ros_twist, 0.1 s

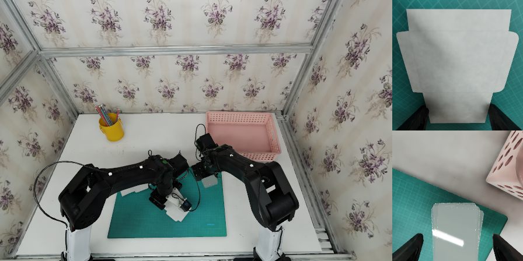R 360 -125 44, 30 11 -95, 38 -92 1, 82. L 247 38 18, -2 1 -100, -79 61 2, 68. Camera -115 -77 881, 64 0 -76, -1 -100 0

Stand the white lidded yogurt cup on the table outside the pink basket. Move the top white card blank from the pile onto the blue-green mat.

right_twist: {linear: {x: 0.000, y: -0.002, z: -0.005}, angular: {x: 0.00, y: 0.00, z: 0.00}}
right_gripper: {position: 0.081}
left_twist: {linear: {x: -0.005, y: 0.000, z: 0.001}, angular: {x: 0.00, y: 0.00, z: 0.00}}
left_gripper: {position: 0.065}
